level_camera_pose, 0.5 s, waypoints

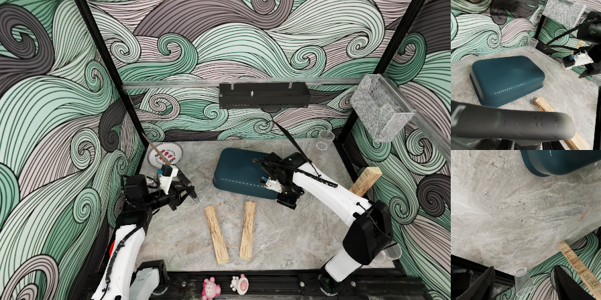R 238 723 397, 33 93 14, 48 -29 82, 66. L -153 648 406, 79 25 55, 61 -28 -74, 27. Camera 897, -2 74 67, 100 3 0
R559681349533593514548471582066 L462662351579525555561472426027

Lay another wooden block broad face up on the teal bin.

R514693330500594534585482549066 L462662351579525555561472426000
